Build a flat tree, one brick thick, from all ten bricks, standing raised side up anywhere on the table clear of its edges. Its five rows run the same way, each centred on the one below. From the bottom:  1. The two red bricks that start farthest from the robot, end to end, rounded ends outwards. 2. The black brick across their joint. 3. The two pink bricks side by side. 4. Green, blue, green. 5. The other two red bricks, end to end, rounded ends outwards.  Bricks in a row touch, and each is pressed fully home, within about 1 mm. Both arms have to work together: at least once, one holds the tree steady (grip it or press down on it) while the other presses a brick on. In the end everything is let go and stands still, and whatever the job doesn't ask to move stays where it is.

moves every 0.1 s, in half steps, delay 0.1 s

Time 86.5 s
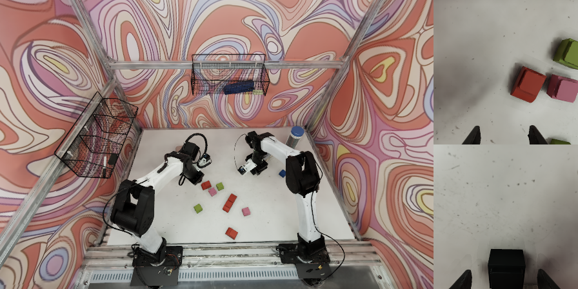C550 R550715379502600498445503584060 L473701361519596520574500432044

R503518503
R506518499
R507516497
R507514497
R505514495
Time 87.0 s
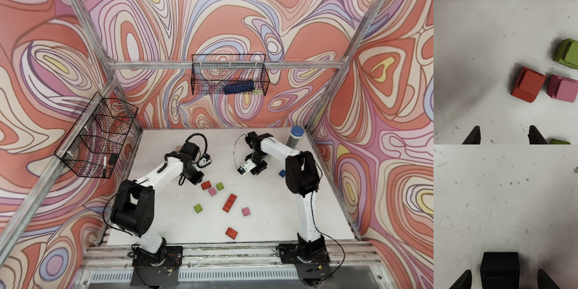C550 R550716381501600500445501584060 L473701361519596520574500432044

R505514495
R505512497
R504508499
R504504501
hold
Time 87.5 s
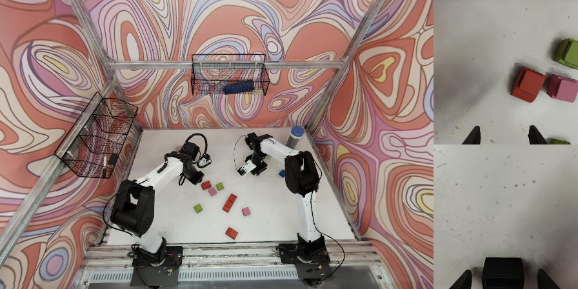C550 R550718380502600499445501583060 L473701361519596520574500432044

hold
hold
hold
hold
R498498500500502500460
R500498500500502500460
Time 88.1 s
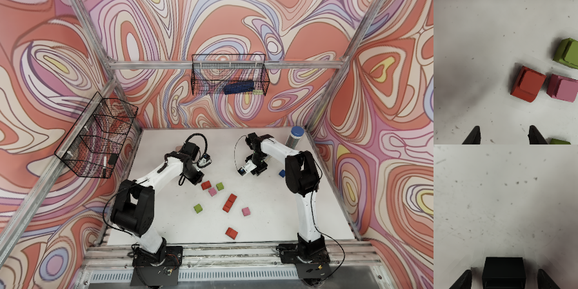C550 R550718380502600499445501583060 L473701361519596520574499432044

R500498500500502500460
R500498500500502500470
R500498500500502500470
R500498500500500500470
R498476501
R498452501504500501490
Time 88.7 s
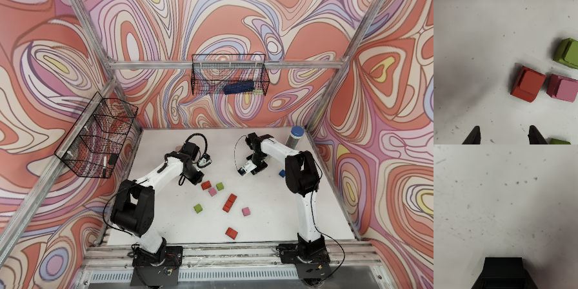C550 R550718380502600499445502583030 L473701361519596520574499432044

R491416496507498504490
R482384490511496505490
R451388454511486505490
R424402423511476505490
R397436386505466503490
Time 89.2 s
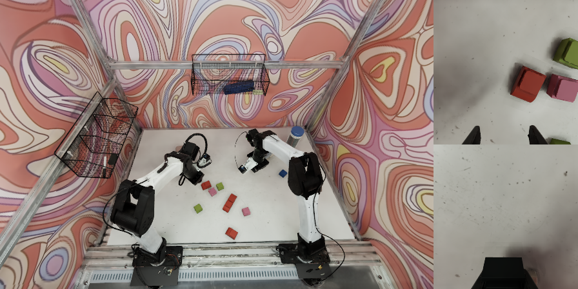C550 R548707377501600502443499582030 L473701361519596520574499432044

R391466368500464502490
R397478371500466502490
R399476380501468502490
R406470394505472505490
R410468403506476508490
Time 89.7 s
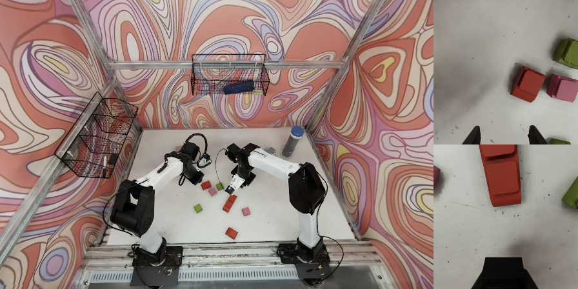C550 R529704354502600499425502566030 L473701361519596520574500432044

R430480422504482507490
R445490438504486507490
R466506463503494505490
R478516480
R485522492501500502490
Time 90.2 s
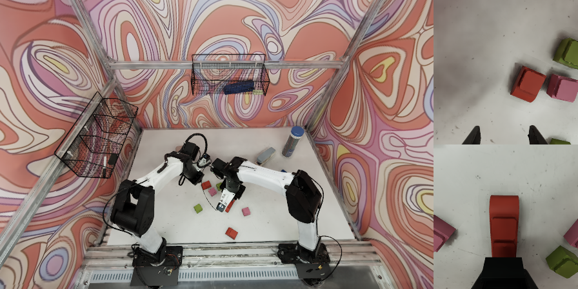C550 R516704338502600500415502553030 L473701361519596520574500432044

R489528495500500500490
R489520495
R491514494
R491504494
R491500496
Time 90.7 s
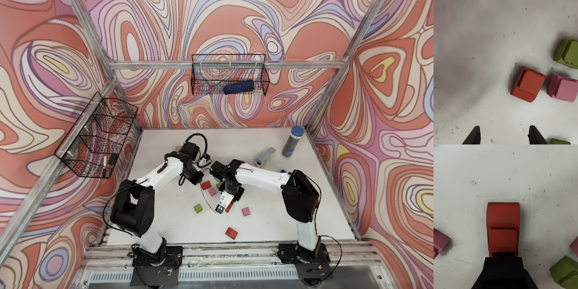C550 R515708337503600499416503554030 L473701361519596520574500432044

R491500496
R493500496
R496500499
hold
hold
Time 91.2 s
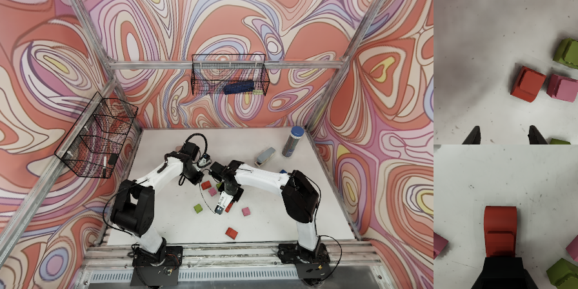C550 R514708336502600500415502553031 L473701361519596520574500432044

hold
R500502498501502502490
R501502496503500505490
R501504496
R497496497504500507490
R494490501504500507490
R494490501503500507490
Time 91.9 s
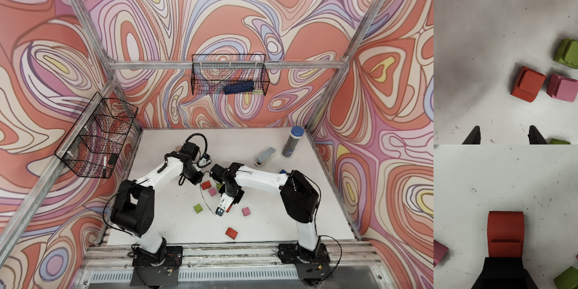C550 R515712336503600500416503554031 L473701361519596520574500432044

R494488501
R496492501
R496494499501500502490
R496496499
R498500500
R499504498500500500490
R499504498
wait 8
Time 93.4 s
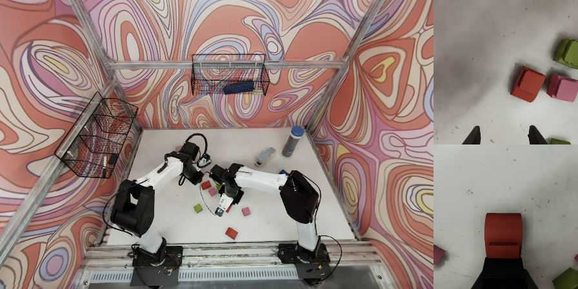C550 R514712336502600501416502554031 L473701361519596520574500432044

hold
R500508498
R500514498
R502522499
R503530497497500497490
R503528497
R503526497
R503522497
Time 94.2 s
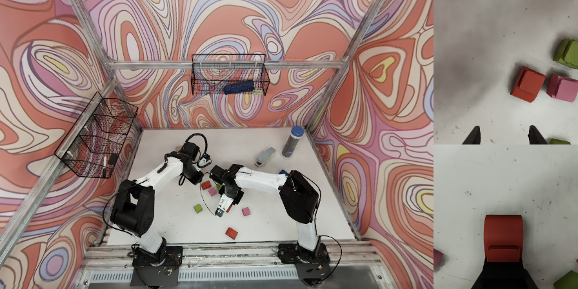C550 R514713336502600501416501554031 L473701361519596520574500432044

R503522497
R502522499
R503522497
R503522497
R503522497
R503522497
R502522499
R503522497
R503522497
R503522497
R502510499
R500498500
R500498500497500497525
R500498500497500497525
R500498500497500497522
R500492500
R498486501
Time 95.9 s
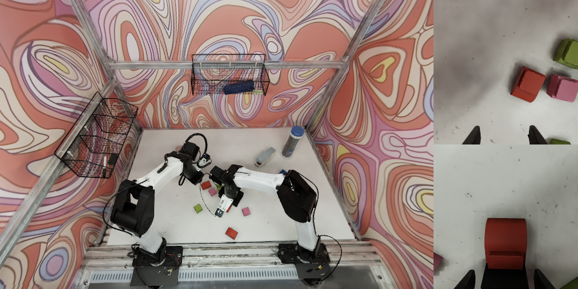C550 R515715335504600499416504554054 L473701361519596520574500432044

R498486501
R495466503501500504500
R495448505
R500420500503504507500
R507396497504510509500
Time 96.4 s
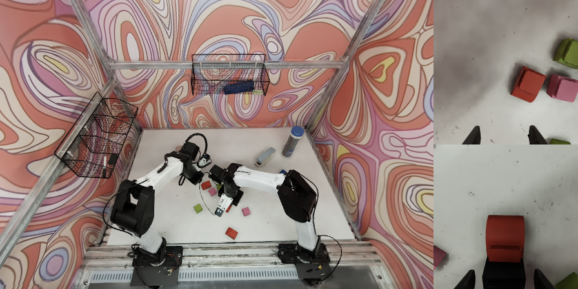C550 R514712335504600499416504554054 L473701361519596520574500432044

R536408480499538514500
R560432465492566519500
R579470451487584520500
R583498452485594519500
R560506465489588522500
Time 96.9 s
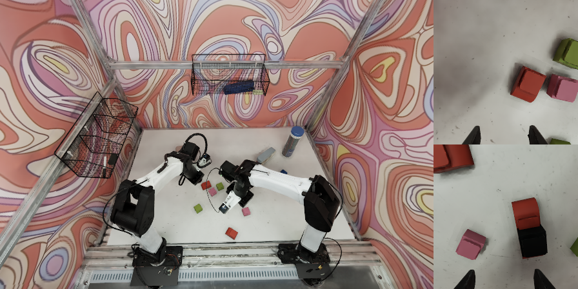C550 R524701328497600495434501575054 L473701361519596520574500432044

R536504478496578526500
R512506494501556523500
R499514504502538517500
R489518510502522511500
R491520512501514506500
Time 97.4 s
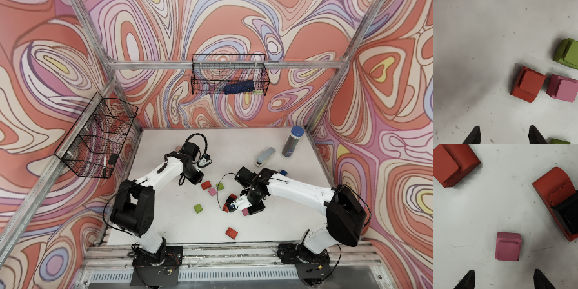C550 R532704322488599493466502594054 L473701361519596520574500432044

R493514511501508504500
R496512509501506504500
R498508508501504504500
R499504506501504504500
R499504506501504504500
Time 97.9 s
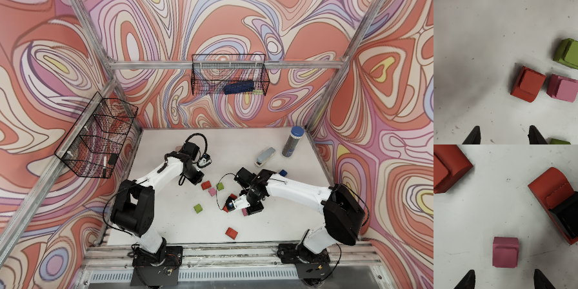C550 R531705323487599493468502595054 L473701361519596520574500432044

R501504506501504504500
R501504506
R499500506
R497498503
R498496501
